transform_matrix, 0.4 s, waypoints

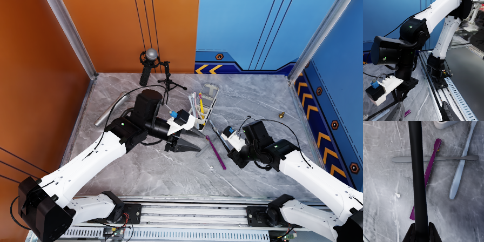R 217 -151 102, 30 38 -88, 70 -71 -7, 14. L 164 0 317, -25 -95 -21, -97 25 1, 42. Camera -98 44 849, 53 1 -85, 2 -100 0
right matrix: 0.650 0.699 0.299 0.217 0.592 -0.712 0.376 -0.151 0.476 -0.067 -0.877 0.102; gripper: 0.014
left matrix: -0.044 -0.968 -0.248 0.164 -0.202 0.251 -0.947 0.000 0.978 0.008 -0.207 0.317; gripper: 0.042

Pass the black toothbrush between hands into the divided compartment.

right matrix: 0.308 0.857 0.413 0.188 0.359 -0.506 0.784 -0.090 0.881 -0.094 -0.464 0.164; gripper: 0.000
left matrix: -0.044 -0.968 -0.248 0.165 -0.202 0.251 -0.947 0.000 0.978 0.009 -0.207 0.317
